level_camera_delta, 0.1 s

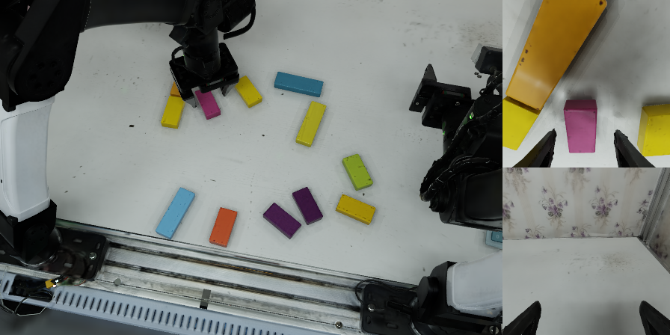R 329 589 443, 21 18 96, 98 0 -21, 91. L -81 691 479, 0 100 0, 92 0 40, 54. Camera 720, 0 90 43, 100 0 0

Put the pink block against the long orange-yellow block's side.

R500500500 L498513497499500500501
